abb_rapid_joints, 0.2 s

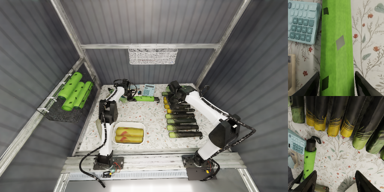R joints 24 100 93 -63 3 99, 365 -150 174, 32 10 -94, -91 -24 -33, 62. L joints -10 138 120 -52 29 80, 522 136 64, 20 -51 -83, -97 2 -25, 54. Camera -53 57 795, 63 -1 -77, -2 -100 -1
T_ROB_R: MoveAbsJ [23.7,99.9,92.7,-62.7,3.0,98.9], vmax, fine, tool0;
T_ROB_R: g_MoveTo 62.4;
T_ROB_L: MoveAbsJ [-9.7,138.0,120.2,-52.4,28.5,80.3], vmax, fine, tool0;
T_ROB_L: g_MoveTo 54.0;

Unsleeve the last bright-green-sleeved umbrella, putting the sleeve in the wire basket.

T_ROB_R: MoveAbsJ [25.1,102.4,95.9,-62.6,3.7,99.2], vmax, fine, tool0;
T_ROB_R: g_MoveTo 63.3;
T_ROB_L: MoveAbsJ [-9.9,133.4,127.2,-60.8,31.6,78.4], vmax, fine, tool0;
T_ROB_L: g_MoveTo 13.6;
